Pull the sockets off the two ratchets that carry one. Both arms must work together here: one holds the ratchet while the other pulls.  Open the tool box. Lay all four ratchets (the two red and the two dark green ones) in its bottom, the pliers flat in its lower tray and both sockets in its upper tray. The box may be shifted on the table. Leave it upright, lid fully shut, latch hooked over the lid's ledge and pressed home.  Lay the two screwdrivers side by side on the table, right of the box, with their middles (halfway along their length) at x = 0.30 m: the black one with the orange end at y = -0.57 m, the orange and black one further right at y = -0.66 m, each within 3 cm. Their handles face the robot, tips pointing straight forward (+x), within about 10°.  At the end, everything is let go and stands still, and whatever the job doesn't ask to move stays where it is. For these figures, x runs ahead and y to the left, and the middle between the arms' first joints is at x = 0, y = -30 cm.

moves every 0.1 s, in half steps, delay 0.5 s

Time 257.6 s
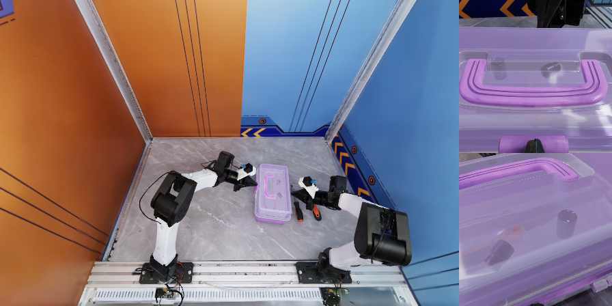C549 R575698356420543542548503588000 L535692363594531487486501401000

R503490508507500493500 L476518496495496510500
R503492508506500495500 L462526495495496510500
R503492508506500495500 L452532496495496508500
R499490508506500495500 L454542496498496506500
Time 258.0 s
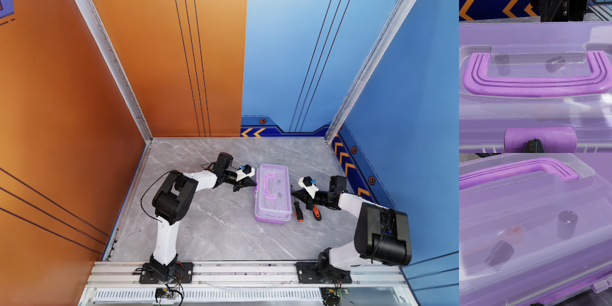C549 R575698356420543542548503588000 L535694364595530488486504401000

R495490510506500495500 L465550491
R489490509506500495500 L489552485
R489490511507502493500 L507554483
R489492509507504493500 L519546484
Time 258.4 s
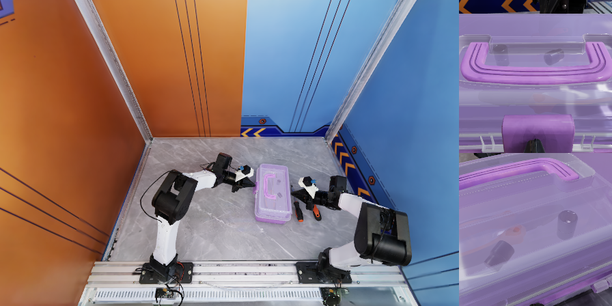C549 R575698356420543542548503588000 L533696364594532488487502401000

R491492511509504493500 L527532486
R487490511509502493500 L533522487
R481490513507500493500 L535518487
R479490510506500495500 L533518491
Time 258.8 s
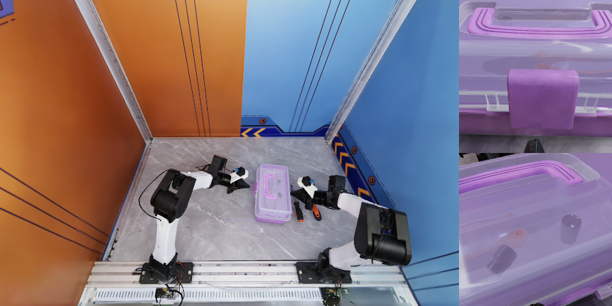C549 R574698356420543541547504588000 L528701365594533490489501401000

R477492508506500495500 L530516496
R477492508506500495500 L532512499
R473490508506498495500 L540510497
R473490506506496496500 L549508494
